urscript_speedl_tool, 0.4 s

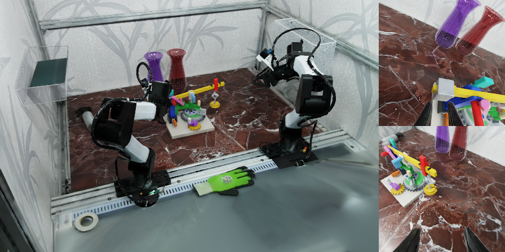R 293 640 1198, -76 50 42, 48 0 88, 52. L -137 701 1113, -14 40 90, 85 -42 32, 20. Camera 861, 0 60 80, 100 0 0

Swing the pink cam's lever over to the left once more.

speedl(in_tool([0.000, 0.000, 0.000, 0.00, 0.00, 0.00]), a=5) # right
rq_move(114) # right
speedl(in_tool([0.028, -0.065, -0.034, -0.11, -0.29, 0.58]), a=5) # left
rq_move(202) # left
